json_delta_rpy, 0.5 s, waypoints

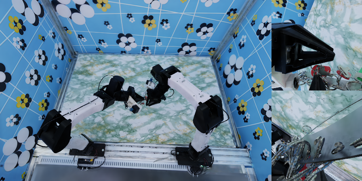R 236 -39 157, -32 45 -83, 19 -83 -52, 11. L 259 2 178, 15 -88 -46, -47 35 -81, 1. Camera -115 12 918, 50 3 -87, 5 -100 -1

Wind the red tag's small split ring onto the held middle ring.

{"right": {"position": {"x": 13.1, "y": 5.9, "z": 6.4}, "rotation": {"roll": 2.0, "pitch": -3.7, "yaw": -0.6}, "grip": 0.10}, "left": {"position": {"x": -8.8, "y": 5.4, "z": -17.3}, "rotation": {"roll": 0.5, "pitch": 12.2, "yaw": 6.0}, "grip": 0.00}}
